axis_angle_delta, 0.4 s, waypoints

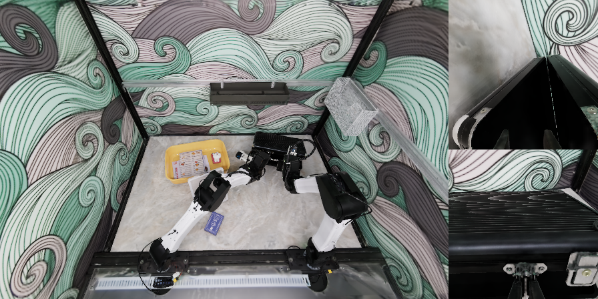R 459 -288 106, 89 -26 -39, -28 -96 0, 7. L 528 -135 58, 91 -16 -39, 32 -31 89, 29. Camera -135 60 891, 65 -1 -76, -1 -100 0

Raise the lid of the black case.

right position: -0.1 0.1 0.0; rotation: 0.41 -0.73 0.55 0.2; gripper: 2.2
left position: 0.3 0.1 -0.7; rotation: -0.67 -0.74 0.00 0.4; gripper: 4.3
